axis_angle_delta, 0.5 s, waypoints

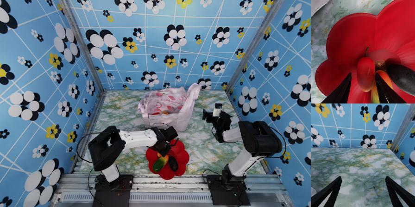R 423 -312 115, 97 -2 -24, -2 -100 2, 92. L 172 38 46, 14 -13 -98, -68 -73 0, 51. Camera -136 78 842, 65 0 -76, 0 -100 0

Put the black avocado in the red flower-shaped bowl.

right position: 0.0 0.0 0.0
left position: 1.3 0.4 11.4; rotation: -0.99 -0.13 -0.01 2.9; gripper: 5.3
